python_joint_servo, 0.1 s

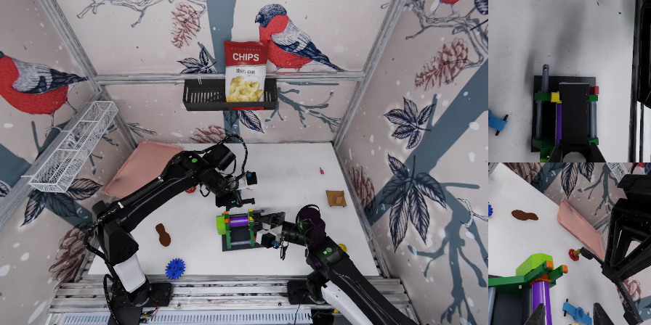R joints 28 34 19 -1 -38 -55, 169 -92 214, 36 91 -21, 71 -12 69, 32. L joints -45 103 104 -68 24 33, 242 -36 232, -5 -52 -85, -99 -9 11, 21. Camera -127 -58 881, 64 0 -77, -1 -100 -1
right.servo_j([0.481, 0.592, 0.329, -0.009, -0.667, -0.963])
right.gripper.move(0.032)
left.servo_j([-0.788, 1.806, 1.809, -1.185, 0.416, 0.574])
left.gripper.move(0.021)

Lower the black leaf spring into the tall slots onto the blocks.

right.servo_j([0.512, 0.523, 0.269, -0.145, -0.532, -1.204])
left.servo_j([-0.839, 2.038, 2.051, -1.466, 0.264, 0.609])
left.gripper.move(0.000)
